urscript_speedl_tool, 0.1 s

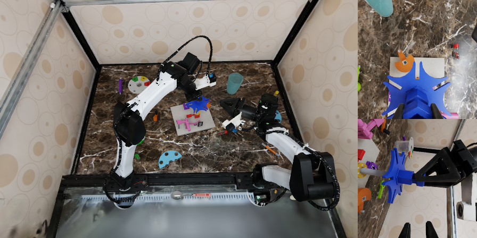R 181 710 453, -86 16 49, -19 -98 -1, 19. L 77 721 502, 48 87 13, 25 1 -97, 29. Camera 923, -2 88 47, 100 2 0

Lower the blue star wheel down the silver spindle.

speedl(in_tool([0.000, 0.000, 0.000, 0.00, 0.00, 0.00]), a=5) # right
rq_move(202) # right
speedl(in_tool([-0.028, -0.001, 0.053, -0.07, -0.05, -0.02]), a=5) # left
rq_move(255) # left
